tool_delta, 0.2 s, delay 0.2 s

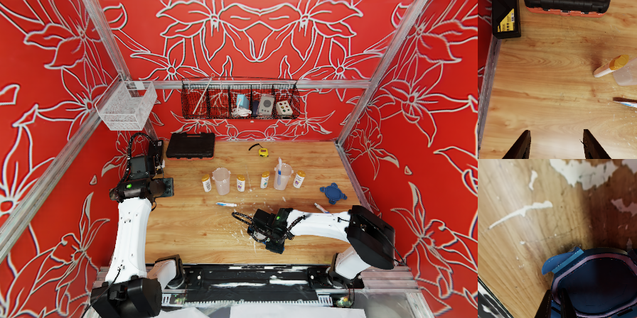R 144 853 248, 0 100 -1, 31 0 95, 10. L -288 644 400, -6 83 56, 100 0 10, 49. Camera 873, 0 76 65, 100 0 0

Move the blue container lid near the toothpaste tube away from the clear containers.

R497510478499502505494 L500500500500500500501
